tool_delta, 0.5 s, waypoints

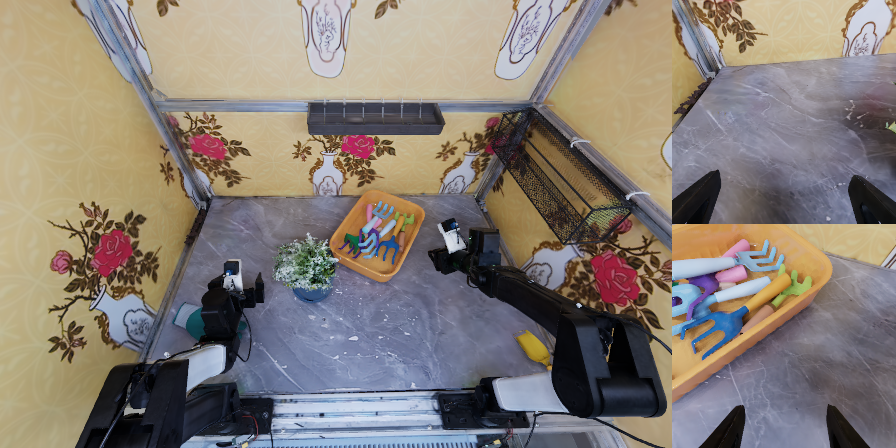R 322 683 462, -21 65 73, 94 -7 33, 56. L -269 695 381, -6 31 95, 100 7 4, 88. Camera 796, 0 77 64, 100 0 0

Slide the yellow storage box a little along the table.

R550422535539450449499
